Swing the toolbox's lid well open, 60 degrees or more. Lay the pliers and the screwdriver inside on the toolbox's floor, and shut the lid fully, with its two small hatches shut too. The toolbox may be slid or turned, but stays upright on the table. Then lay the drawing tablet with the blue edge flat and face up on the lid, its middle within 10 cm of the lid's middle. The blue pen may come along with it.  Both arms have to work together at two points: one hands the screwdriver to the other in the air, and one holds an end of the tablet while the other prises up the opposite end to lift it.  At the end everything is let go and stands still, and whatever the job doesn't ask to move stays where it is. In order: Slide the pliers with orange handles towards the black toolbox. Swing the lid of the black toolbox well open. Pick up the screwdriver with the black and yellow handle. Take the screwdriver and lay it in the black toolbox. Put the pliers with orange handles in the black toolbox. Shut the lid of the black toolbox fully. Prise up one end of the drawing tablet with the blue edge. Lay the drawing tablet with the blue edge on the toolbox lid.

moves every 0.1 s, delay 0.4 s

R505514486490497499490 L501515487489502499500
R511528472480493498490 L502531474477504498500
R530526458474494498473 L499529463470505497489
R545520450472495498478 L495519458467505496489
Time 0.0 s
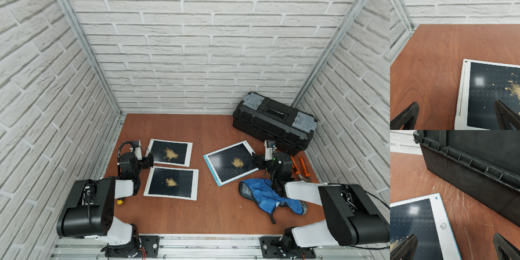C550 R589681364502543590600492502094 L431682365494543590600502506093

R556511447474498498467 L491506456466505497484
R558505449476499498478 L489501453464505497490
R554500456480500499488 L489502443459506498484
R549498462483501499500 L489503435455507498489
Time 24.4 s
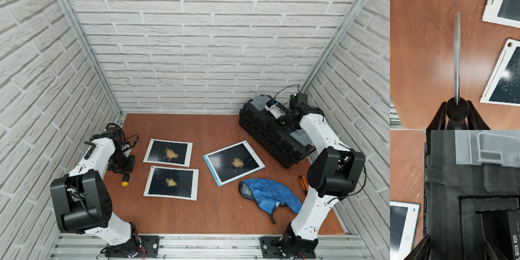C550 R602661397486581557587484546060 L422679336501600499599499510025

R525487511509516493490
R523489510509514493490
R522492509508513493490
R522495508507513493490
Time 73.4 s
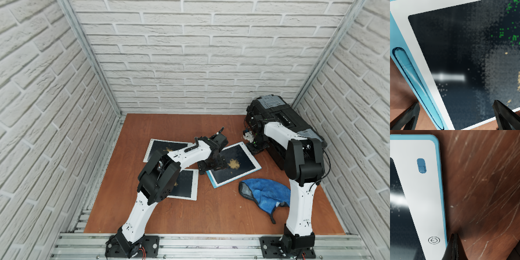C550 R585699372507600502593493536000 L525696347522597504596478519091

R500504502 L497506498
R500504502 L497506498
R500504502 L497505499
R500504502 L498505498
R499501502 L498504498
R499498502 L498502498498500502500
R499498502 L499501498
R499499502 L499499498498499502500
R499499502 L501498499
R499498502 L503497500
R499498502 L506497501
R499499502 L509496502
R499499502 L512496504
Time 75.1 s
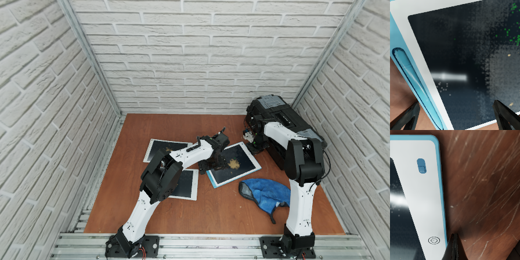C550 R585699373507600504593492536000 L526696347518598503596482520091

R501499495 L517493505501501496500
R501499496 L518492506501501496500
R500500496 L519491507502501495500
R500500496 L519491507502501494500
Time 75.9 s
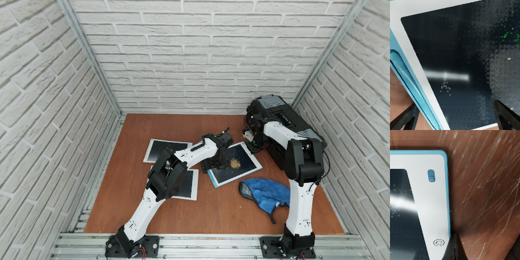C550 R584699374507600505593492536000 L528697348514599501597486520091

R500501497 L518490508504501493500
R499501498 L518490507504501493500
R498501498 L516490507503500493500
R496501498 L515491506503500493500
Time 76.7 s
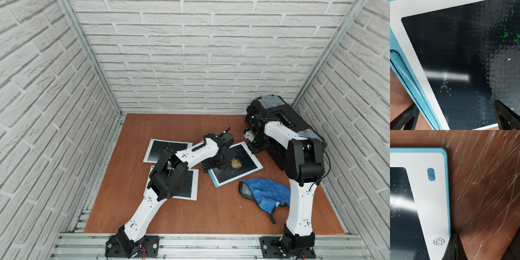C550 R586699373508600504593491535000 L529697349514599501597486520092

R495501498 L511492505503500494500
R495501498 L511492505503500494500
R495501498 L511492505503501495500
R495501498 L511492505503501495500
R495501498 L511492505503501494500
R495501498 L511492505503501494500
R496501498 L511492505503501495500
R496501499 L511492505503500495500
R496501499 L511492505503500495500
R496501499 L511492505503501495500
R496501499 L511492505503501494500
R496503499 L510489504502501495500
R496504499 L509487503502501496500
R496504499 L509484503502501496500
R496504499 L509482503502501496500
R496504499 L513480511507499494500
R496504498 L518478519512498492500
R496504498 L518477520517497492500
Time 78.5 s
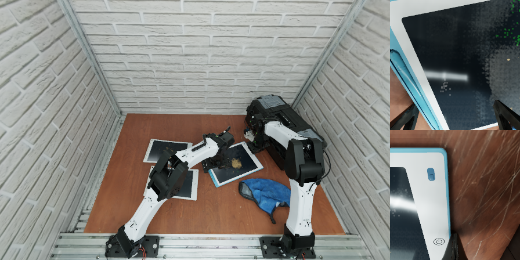C550 R586699373508600504593491535000 L529696349514599501597486521092

R496504498 L518474521522497492500
R496504498 L518471519526497492500
R496503498 L518464519529497491500
R496503498 L517461519530497491500
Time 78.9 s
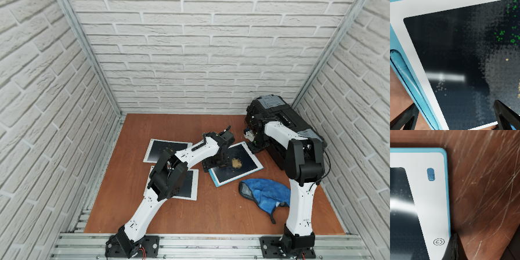C550 R586699373509600504593491535000 L529695349514599502596486523092

R496503498 L517461520530496491500
R496503498 L517462521530496491500
R496503498 L517463521530496491500
R496503498 L517462520531496490500
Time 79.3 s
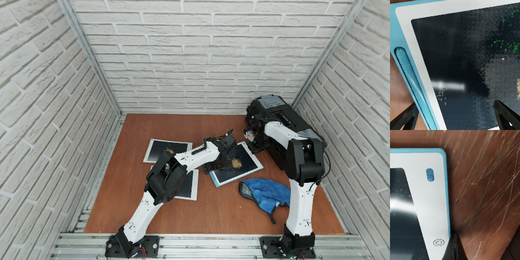C550 R586699373508600504593491535000 L530694348513598515596484522092

R496503498 L517461519531495490500
R496503498 L519460516526495485500
R496503498 L522460514521495481500
R496503498 L521459515518494477500
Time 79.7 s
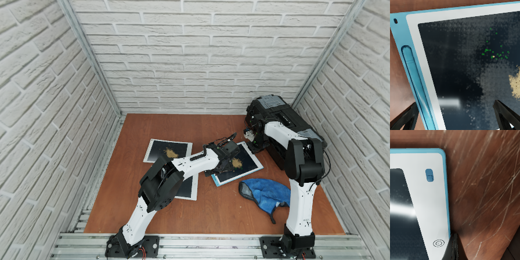C550 R586699373508600504593491535000 L530691348511593534596481519092

R496503498 L520457515516493475500
R496503498 L520455516515493474500
R496503498 L520453516515493473500
R496503497 L519453516514492473500
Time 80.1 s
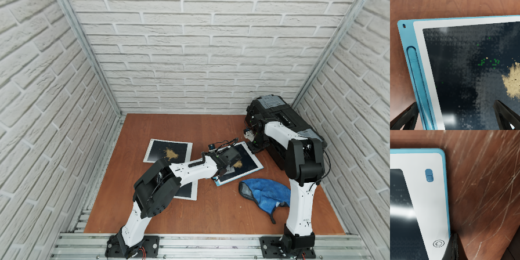C550 R586699374508600504593491535000 L530689348514587547595474520092

R496503497 L518453517514492472500
R495503497 L518452517514492471500
R495503497 L517452517514492470500
R495503497 L519450517514494468500
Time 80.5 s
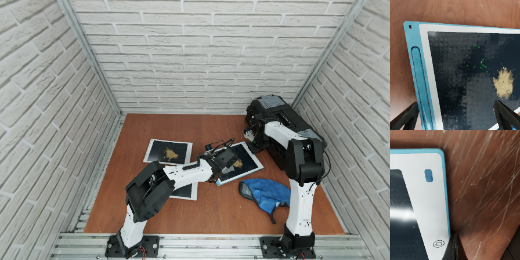C550 R586699374509600505593490535000 L529686348521582553590462523092

R495503497 L520448516514495467500
R495503497 L520446516513497466500
R495503497 L520445514513498465500
R495503497 L519445512512499465500
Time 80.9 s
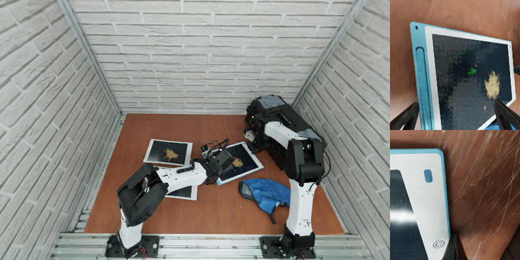C550 R586699374509600505593490535000 L529683348527577558583451527092

R494503496498500502500 L518448510512500466500
R496503496 L509460507508500475500
R505502500 L491486503503497489500
R514501503501503496500 L480507500498496499500
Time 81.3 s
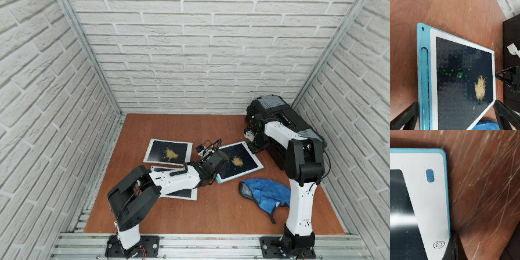C550 R586699374509599505593490535000 L529678350538567564570434527093

R515501503501503496500 L473520499496494505500
R515501503501503496500 L470523498495494507500
R514501503501502496500 L469521500495493508500
R512501503501502496500 L471519501495493508500
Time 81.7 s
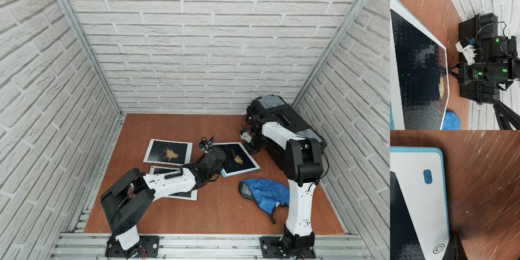C550 R581699372503600503592496538000 L538662351560542568545412515093

R512501503501502496500 L472517503496493508500
R512501503501502496500 L473518503496493508500
R512501503501502496500 L472519502496493509500
R512501503501502496500 L472519503495493509500
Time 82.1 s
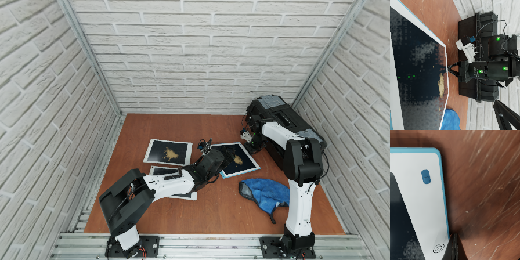C550 R581699372503600503592496538000 L537664350561542567544412515093

R511501503501501496500 L476518502496494509500
R512501503501501496500 L481516501496495508500
R511501503501501496500 L486515499497496508500
R510501503501501496500 L491513498497498506500
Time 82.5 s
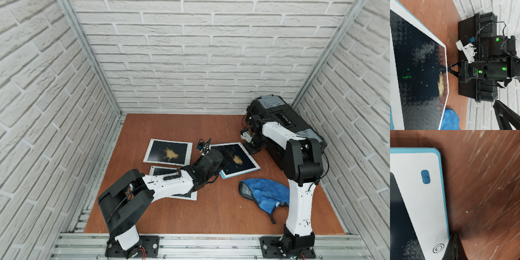C550 R581699372503600503593497538000 L535664350560542568544412516093

R510501503501501496500 L494509499498499504500
R510501503501501496500 L497505499
R510501503501501496500 L499502500
R510501503501501496500
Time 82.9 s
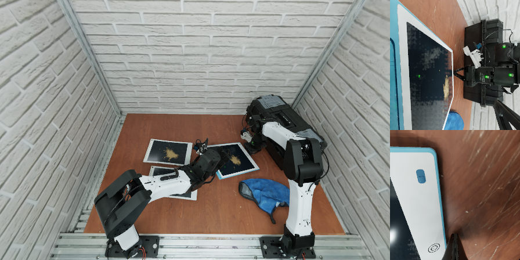C550 R581699372502600503593497537000 L531667351555547569548414520093

R510501503501501496500
R510501503501501496500 L501498500
R510501503501501496500 L501498500
R510501503501501496500
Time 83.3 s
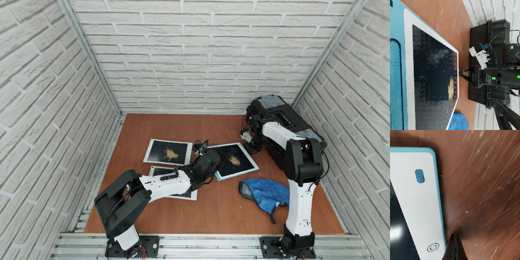C550 R581699372502600503593497537000 L530668350554549569549416521093

R510501503501501496500
R510501503501501496500
R510501503501501496500
R510501502501501496500
R510501503501501496500 L504497497500506496487
R510501503501501496500 L507496494500511491487
R510501503501501496500 L505498493499515489475
R510501503501501496500 L503499493498517487482
R510501503501501496500 L503498493498518487473
R510501503501501496500 L503497492499518486482
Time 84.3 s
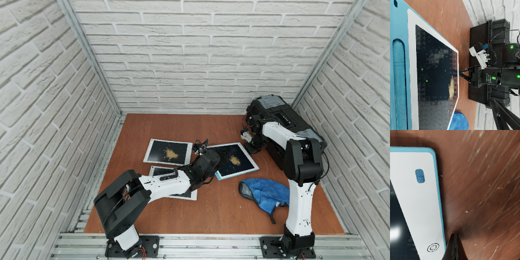C550 R581699372502600503593497537000 L530668350555549568549415521084

R510501503501501496500 L503496491499518486472
R510501503501501496500 L503496490499519485482
R510501503501501496500 L503497491499518487473
R510501503501501496500 L503500491499516488482
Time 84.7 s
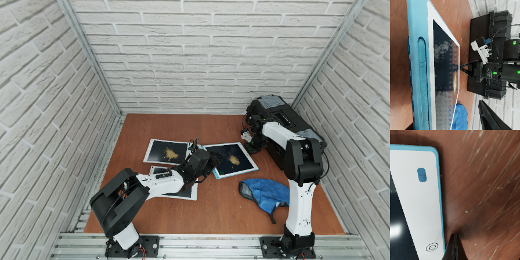C550 R581699372502600503593497537000 L527672350566546559544412519050

R510501503501501496500 L505503491498514491490
R510501503501501496500 L507505491498511493500
R509501503501501496500 L506507493498509495489
R510501503501501496500 L504508494498507496489
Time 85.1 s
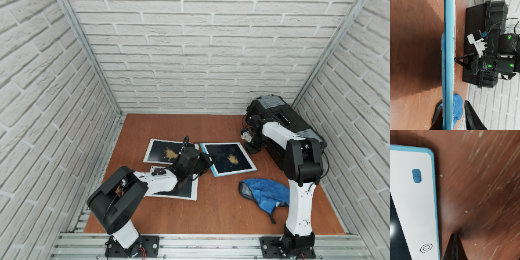C550 R581699372502600503593497537000 L524671350578539549536408516011

R510501503501501496500 L502509497498506497495
R509501503501501496500 L501507499499505496495
R509501503501501496500 L503505499499504496495
R509501503501501496500 L504504498500504497495
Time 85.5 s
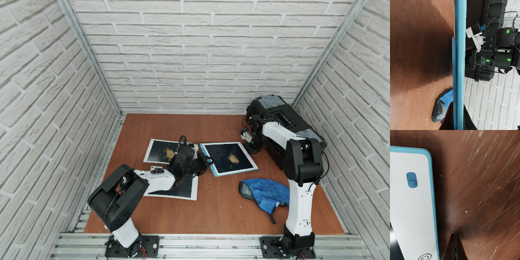C550 R581699372502600503593497537000 L523673349582537544533407516006

R509501503501501496500 L505503498500504497495
R509501503501501496500 L506503498500504497495
R509501502501501496500 L506503497499504497495
R509501502501501496500 L506503497499503498495
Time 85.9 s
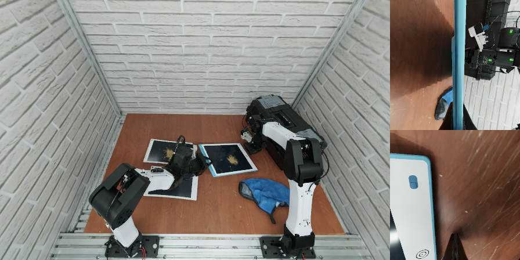C550 R581699372502600503593497537000 L522674349583537543533407516006

R509501503501501496500 L505502497499503498495
R509501503501501496500 L504501497499502498495
R509501503501501496500 L503501498
R509501503501501496500 L502500498
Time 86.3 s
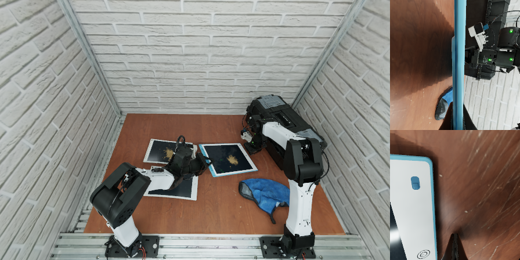C550 R581699372502600503593497537000 L522675349583536542532407516006

R509501503501501496500
R509501502501501496500
R509501503501501496500
R509501502501501496500
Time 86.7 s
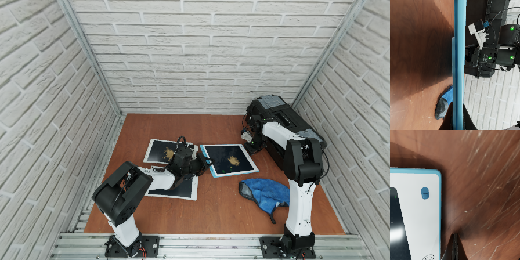C550 R581699372502600503593497537000 L523675349585535540531406516006

R509501503501501496500
R509501503501501496500
R508495498498501496500
R508489494496501495500
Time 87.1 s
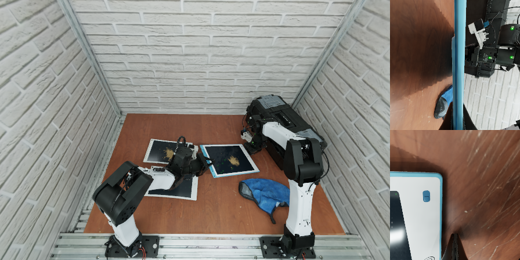C550 R581699372502600503593497537000 L523675349585535540531406516006

R506474499499502496500
R501460507503502498500
R505447502512508500500
R511439493519514500500
R523436463522521500500
R530431450526525500500
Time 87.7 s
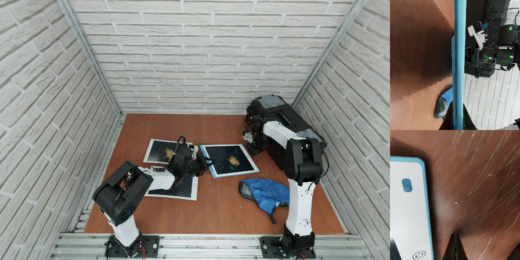C550 R585697370508600497593494535000 L523675349585535540531406516006

R532435442529527502500
R533442442530527502500
R531449442530527504500 L498488501503500495495
R530453442530526505500 L497477500506499489495
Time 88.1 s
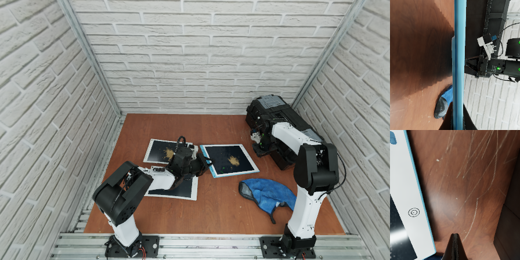C550 R592686356511599504598489518000 L523675349585535540531406516006

R528455449530524505500 L496469498508499486495
R524458455529522505500 L495460499509499484495
R518465469524517503500 L495449502511499483495
R514472478520513502500 L495441503512498482495
